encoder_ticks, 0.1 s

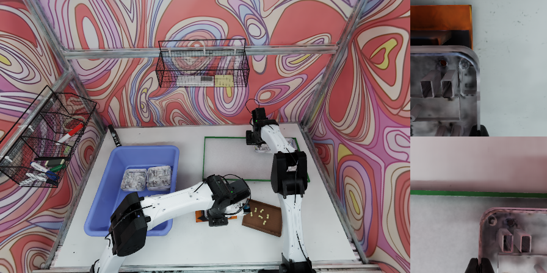R joints 3 141 124 -47 2 6, 583 -276 58, 44 -2 -90, -5 -100 0, 2. L joints -65 123 105 -71 -6 23, 198 -68 86, 11 2 -99, -99 -6 -11, 2. Camera -100 -44 873, 66 1 -75, -1 -100 -3
2086,3655,3461,1514,2069,2113,2,1311,3443,3245,1244,1980,2308,2

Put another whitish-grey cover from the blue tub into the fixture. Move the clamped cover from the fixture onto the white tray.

2085,3684,3479,1500,2062,2109,0,1311,3417,3230,1219,1977,2307,0
